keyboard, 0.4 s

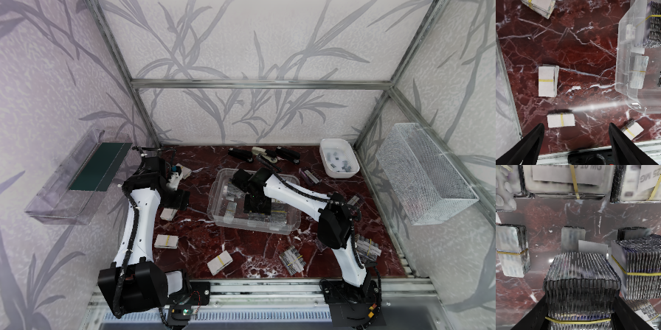R 44 789 395, 1 100 7, 99 -1 -11, 57. L -261 696 385, 4 95 30, 99 0 -13, 79. Camera 883, 1 77 63, 100 -1 0

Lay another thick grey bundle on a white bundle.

R> f1 x41
